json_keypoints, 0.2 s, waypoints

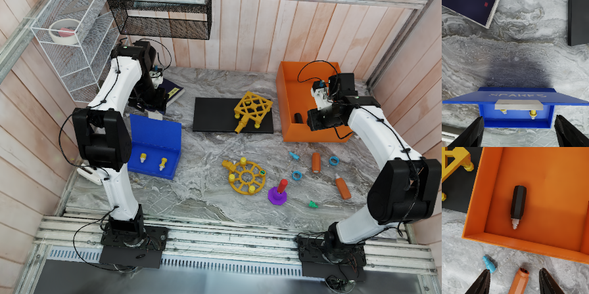R 387 -254 163, 48 9 -87, 27 -96 5, 48. L 381 294 172, 10 -1 -100, -11 -99 0, 67. Camera -186 33 894, 52 3 -85, 7 -100 1
{"right": {"points": [328.8, -264.1, 267.6, 377.3, -221.2, 161.0, 395.7, -286.4, 164.7]}, "left": {"points": [369.0, 295.2, 291.1, 375.6, 250.6, 171.6, 385.6, 337.1, 171.6]}}

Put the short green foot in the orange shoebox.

{"right": {"points": [263.5, -265.0, 250.2, 280.2, -224.4, 133.5, 313.1, -283.7, 137.3]}, "left": {"points": [357.2, 269.1, 303.8, 364.4, 231.2, 182.9, 361.5, 313.7, 185.1]}}
